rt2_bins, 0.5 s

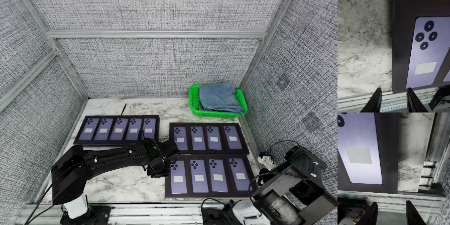R 133 -489 89, -5 10 -99, 1 -99 -10, 39. L 162 -24 74, -10 -18 -98, 3 -98 18, 37. Camera -47 -58 800, 64 2 -77, 3 -100 0

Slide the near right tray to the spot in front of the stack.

0 127 126 107 128 128 129 145 127 127 108 128 129 128 151
